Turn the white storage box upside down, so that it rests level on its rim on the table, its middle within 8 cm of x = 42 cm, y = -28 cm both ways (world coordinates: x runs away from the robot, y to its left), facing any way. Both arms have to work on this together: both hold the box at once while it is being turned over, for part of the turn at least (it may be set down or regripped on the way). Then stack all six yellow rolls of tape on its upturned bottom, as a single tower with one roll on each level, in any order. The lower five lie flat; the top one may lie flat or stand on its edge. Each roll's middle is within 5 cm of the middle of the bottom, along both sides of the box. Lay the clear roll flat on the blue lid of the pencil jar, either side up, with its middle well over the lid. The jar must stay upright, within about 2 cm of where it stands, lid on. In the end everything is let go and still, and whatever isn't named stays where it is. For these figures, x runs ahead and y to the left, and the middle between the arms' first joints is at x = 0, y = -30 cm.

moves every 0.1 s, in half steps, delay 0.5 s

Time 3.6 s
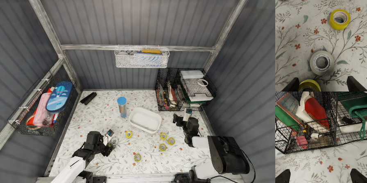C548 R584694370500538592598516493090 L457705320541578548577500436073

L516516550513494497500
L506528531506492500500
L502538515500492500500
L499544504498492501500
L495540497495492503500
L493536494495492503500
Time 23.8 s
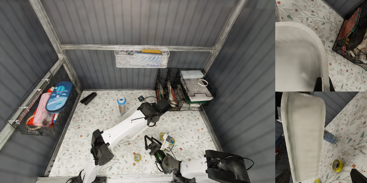C548 R517677320454506589549585520090 L520658356502576565581460543004

R489490495500500508500 L504506501
R495494497 L504508501
R497496497 L504508501
L504508501
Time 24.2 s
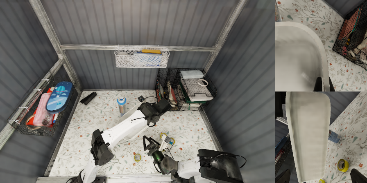C548 R515675319453502588544587521090 L520658356502576565581461543004

R497498497 L504508501
R497498497 L504508501
L504508501
L504508501
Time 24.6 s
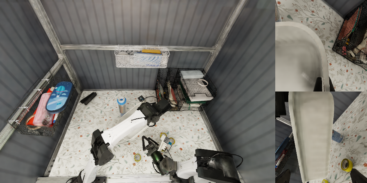C548 R513674319453500588541588522090 L520658356502576565581460543004

L502506501
L502504501
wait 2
R483496525500496500500
R466490549498494499500
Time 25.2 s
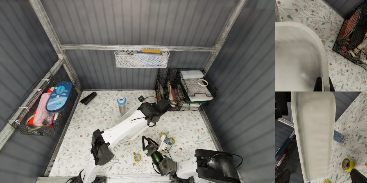C548 R513674318453500588541589521090 L520659356502576565581461543004

R463488554498492499500
R460500551497490495500
R459516545496488491500
R460522541496490491500
R469518537498492493500
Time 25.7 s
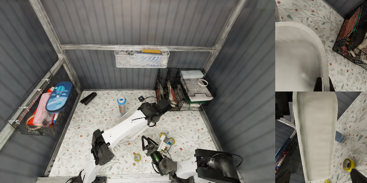C548 R512673320454499589539589521090 L520659356502576565581461543004

R480514520498492493491
R489510510499494496491
R495508503499494496495
R497506503
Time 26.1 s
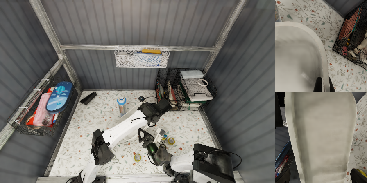C548 R507670329453499588538590521090 L520659356502576565581461543004

R497506503
R499506504
R499506504499498498460
R499504502499498498460
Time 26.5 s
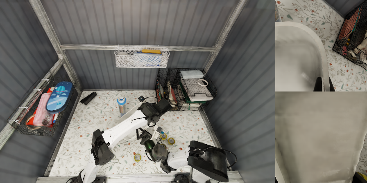C548 R504672332452500588539590521082 L520659356502576565581461543004

R500496500500498500460
R500496500502500501460
R498496499502500501460
R500496500
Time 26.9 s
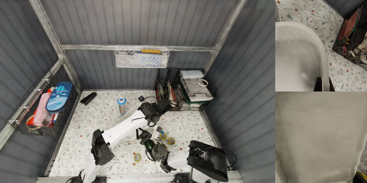C548 R504673333451501587539589521073 L520659356502576565581461543004

R500496500
R500496500509500488490 L493486494508502486497
R500496500517500474490 L486472490516502471497
R500492500527500462490 L477456486525500459497
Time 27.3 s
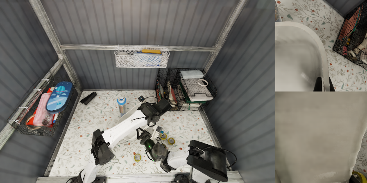C548 R504673333450502587540589521065 L520659356502576565581461543004

R502482501533502459490 L477442486529502452497
R503480503534504457490 L477440484529502452497
R505480503534504457490 L477444484529504452497
R507480506536504458490 L476448481529506452497
R507480506536506458490 L472450480529506452497
R505480505536506458490 L470454480529506452497
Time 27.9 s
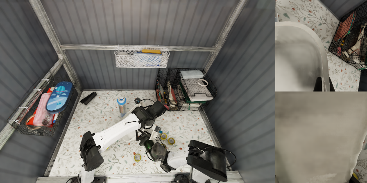C548 R503676332449505586552581527064 L517657355511570571575447540004

R507480506536506458490 L471456478529508452497
R507478506536506458490 L469458477531508452497
R507476506538506458490 L467458475531508452497
R505476505538506458490 L467462477531508452497
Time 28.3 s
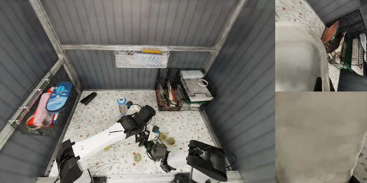C548 R502676332449505586569561538064 L511652351525554580559425532004

R505476505538504458490 L465464476533508453497
R505474505538504456490 L463468476534508451497
R505474503538504456490 L462470473534508451497
R505474503538504456490 L462474473534508451497
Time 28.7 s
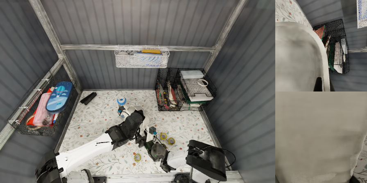C548 R503677332449505586581537546064 L505649348535535587538410521004

R503474503538504456490 L460476473535508451497
R503474503538504456490 L460482473535506451497
R503474503538502456490 L458484472535506451497
R503474503531504469490 L474480481528506466537
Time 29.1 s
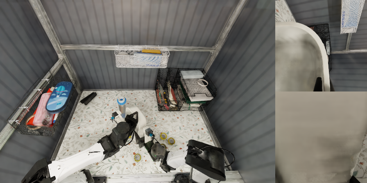C548 R503677333450505586586510550064 L498648344541513590515401507004

R503474503523502483490 L487476486520506478537
R502474501516502496490 L497468489516506488524
R502474501509502504490 L501470488513508489500
R502474501508502508490 L503482488508508494500
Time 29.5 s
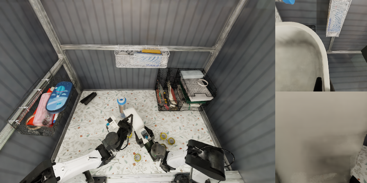C548 R503677333451505587585481549064 L491649340541490591491401493004

R502474501506502510490 L504490491507508498500
R502476501505502512490 L494500476504506499500
R502482501504502509490 L481506462
R502486501502502507490 L465516443503504505500
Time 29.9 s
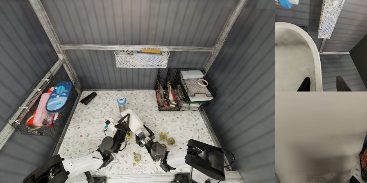C548 R503677334451505587581465547064 L488648340539479590481403486039

R500494500 L458514433504504509500
L466516441503504511500
R506506516507496487490 L478530457501508527500
R510512532515488475490 L489546472500512541500
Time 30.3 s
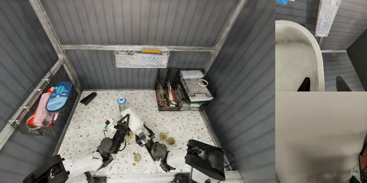C548 R503675334451502587582466546064 L487648338541477588479403484039

R514518543522482462490 L499554481498516553533
R515526545524478457490 L505558489497518559533
R507528535527472453490 L518566494495522565517
R501530529527466451490 L521568497493524566500
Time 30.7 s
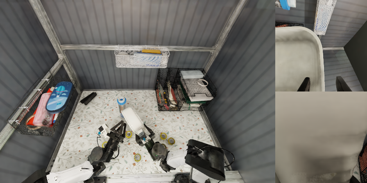C548 R504674334451500587582467546064 L480648328543474587480404481039

R501528529527466451490 L525560500495524565500
R501524529527466451490 L523546500499526560500
R498522531527466453490 L521538499502526556500
R496522532527466453490 L517536498502526556500
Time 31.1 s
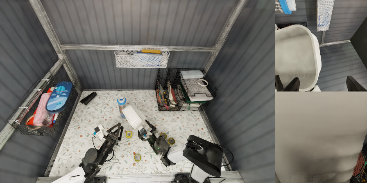C548 R508675342449499586575450544064 L477651325551480584497402478071

R495526534525466451490 L517538498504526557500
R498532532524466448490 L515538500504524555500
R498536532524466448490 L512546501504524557500
R500540533522466448490 L510546501504522555500
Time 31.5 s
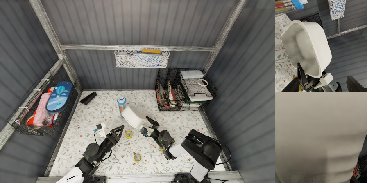C548 R511679350440502580556430544064 L478660327561499579524405480071

R502546532520468449490 L508544502506522555500
R504546532520468449490 L506544502507522553500
R506552533520468449490 L505546505509522554500
R508560533518470449490 L503550505509520554500
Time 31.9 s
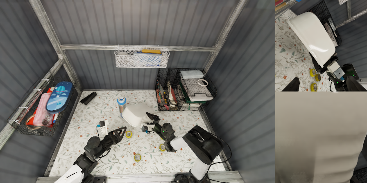C548 R513680358432505573534414537064 L480665327568515572546415475071

R507580527515472452490 L502552507509520554500
R507596520511474457490 L500550508509520552500
R502598507504478470490 L499548510511520553500
R501588496499484481490 L499550512511518554500
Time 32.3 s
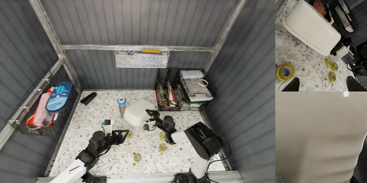C548 R515683365426512566509404527064 L481674328568534565564430469071

R498552491498488491490 L499550512511518554500
R496520493501490498490 L499550512511518554500
R498510493496492499490 L497530512510512540500
R500510494496494499490 L497526512509512537500
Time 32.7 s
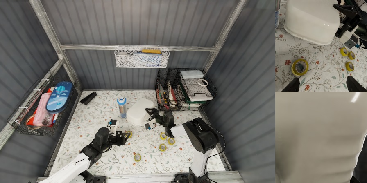C548 R517692372424521561486402516064 L482685329564550558576448461071

R500512494494494498490 L497522512510510534500
R500512494494494498490 L499524512508510533500
R501512496494496500490 L498516508506506526500
R501510496494498500490 L497510510507506522500
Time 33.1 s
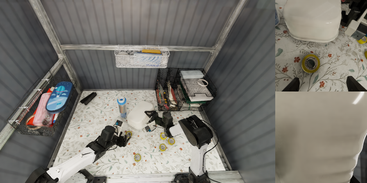C548 R517700372423525558480403514064 L482694329556564552582468452071

R501510498 L499508510505504520500
R501510496 L499510510505504522500
R501510496 L500512508505504522500
R501510498 L500510508505504520500
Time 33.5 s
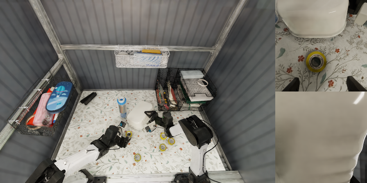C548 R517700372422525557479403514064 L482700330549571551582482446071

R501510498 L498512508503504519500
R502508499 L500506508504504516500
R502508499 L500498508503502511500
R501508498 L500494506504500509500
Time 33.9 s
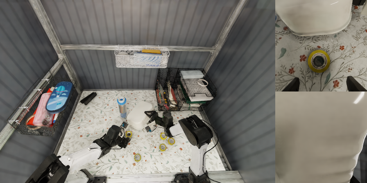C548 R516700372421525556479403514064 L482702331544574550582490444071

R501508498 L502492507502500507500
R502508499 L501494504
R502506499 L501494504
R501508498 L499496502
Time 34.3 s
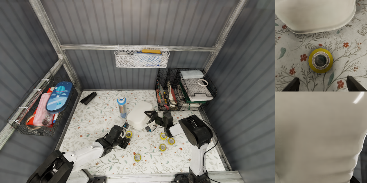C548 R516700372421525556480403514064 L482705331540577550581496441071

R501508498
R501506498
R501506498
R501506498
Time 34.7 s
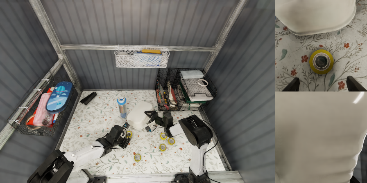C548 R516700372421525556480403515064 L482705332539577550581498441071

R502506499
R502506499
R501506498
R502506499
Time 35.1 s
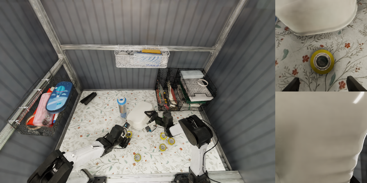C548 R516700372421525556480403515064 L482704332537578550581499441071

R502506499
R501506498
R501506498
R501506498
R501506498
R501506498
R501506498
R502506499
R502506499
R502506499
R501506498
R501504498499500498514 L518504525505500495500
R501504498499500498509 L537510549513500491500
R502504499501500498508 L533508546513500491500
R501486504506500500500 L524510535510500492500
R500476506511500499500 L518512525505500495500
R500482506506500493513 L512522518
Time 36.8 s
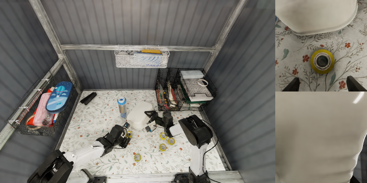C548 R516700372421525556480403515064 L482705332537578550581499441071

R498488508502500486513 L508528510500500500500
R498486508498498483511 L503524505499500502500
R502492507493500478505 L499522502
R515498500490502475500 L498514499498500501493
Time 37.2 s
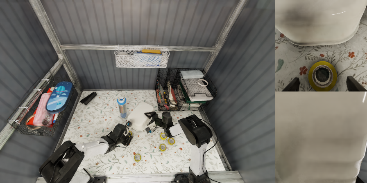C548 R517705370422532554477405522073 L486708337539576552581499441071

R523502490488502474500 L497508497498500501493
R532502480490502477500 L497506497498500501489
R540502473491500481500 L497506497498500501493
R548498465493500486500 L497506497499500502460
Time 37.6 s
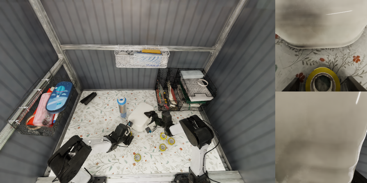C548 R518706370423537552471407524088 L487713338538577551581499441071

R558494459496500491500 L497506497499500502460
R549476463497502495483 L497506497498500501460
R532456471498502499483 L497506497498500501460
R522442473496510509491 L497498497498500501460
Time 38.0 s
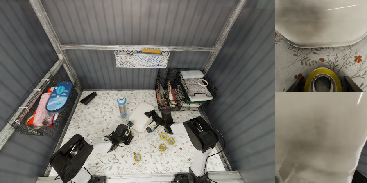C548 R520707369428548550461412529089 L487714338538577551581499441060

R524430473495522519500 L497492497
R528440470488532524500 L497486497
R530452473483538526500 L495478497
R528458479483542526500 L495470497
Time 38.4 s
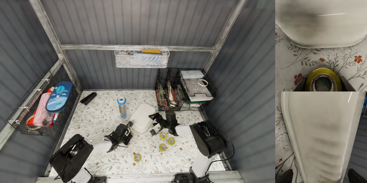C548 R529708363433555549457417535078 L487714338538577551581499441047

R530462481482544528500 L496460499
R530464481484544529500 L499452502
R529464483484544529500 L501448504
R527466482484544529500 L499446502
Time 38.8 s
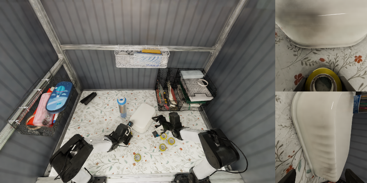C548 R533702356434556551465418545073 L487714338537578550581499441047

R527466482484544531500 L499444502
R527470482484546531500 L500442500
R528474480484546531500 L500440500
R526476480484544529500 L502442501
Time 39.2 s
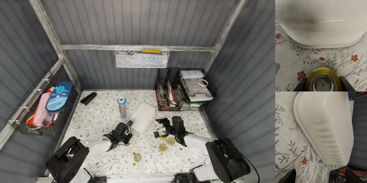C548 R538701350440557557484422560073 L487710338537578550581499441047

R525476477482544528500 L502442501
R523478477482542528500 L505446505
R523480475482544530500 L508446508
R524486471482544530500 L512454516
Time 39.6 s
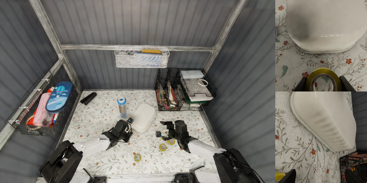C548 R544700345448557563507429570073 L487702340537578550581499441047

R524488471480544530500 L517462521
R526488472480544528500 L522478526
R526490474480544528500 L523492529
R526494472480544528500 L525500529
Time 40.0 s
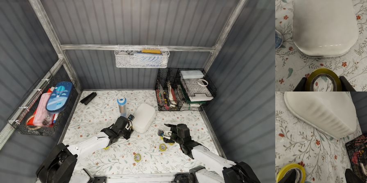C548 R548700341455560567529439574073 L489695341537578550581499441048

R527496470480542528500 L527498532
R525498469480542530500 L528498534
R525498469480542530500 L528498534
R527502470480544528500 L528500534
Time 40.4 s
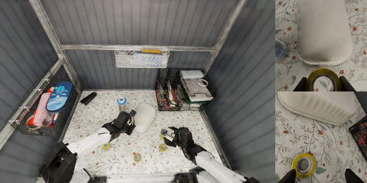C548 R553700335463563568551453572073 L493689346538577551581500441048

R527504470480544528500 L528502534
R527506470481544526500 L528502534
R523508475483540525500 L525504529
R519504482488534522500 L519502524
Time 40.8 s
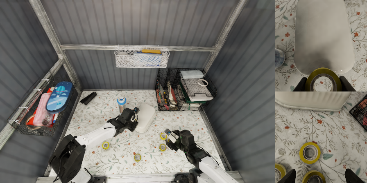C548 R557701330469567567570468564073 L497690352537578550580500441048

R515502490493528519500 L514500518
R512500495496522515500 L512498516
R509498498500520515500 L513496514
R506496502503518513500 L511498513
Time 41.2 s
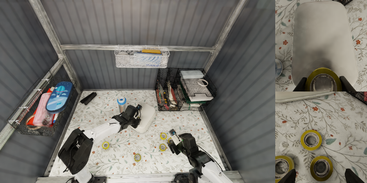C548 R561703324475573564584484551073 L502691358537578550580500441048

R505494503503516513500 L512498511
R507492506503516513500 L510500511
R504488509506512510500 L508498508
R497484512510508509500 L505498503
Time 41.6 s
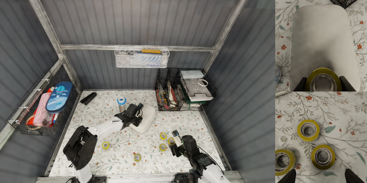C548 R564706320478577560591493541073 L504692361537578550580500440048

R495482513511504507500
R494480515513502507500
R493480517513502505500
R493480517513502505500
